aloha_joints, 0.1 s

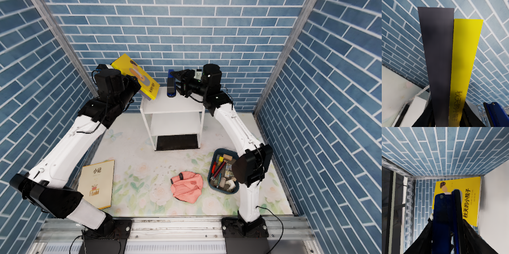R joints 23 117 126 -8 -37 90, 503 9 464, 51 86 1, 0 1 -100, 43. L joints -20 95 106 -22 -21 -46, 491 186 456, 98 1 -18, 13 -74 66, 32. Camera -56 -58 802, 64 -1 -77, -1 -100 1
[-0.348, 1.664, 1.851, -0.377, -0.364, -0.802, 0.34, 0.404, 2.048, 2.198, -0.141, -0.648, 1.574, 0.46]

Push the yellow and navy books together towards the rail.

[-0.388, 1.667, 1.942, -0.347, -0.434, -0.611, 0.00, 0.407, 2.062, 2.200, -0.154, -0.640, 1.568, 0.00]
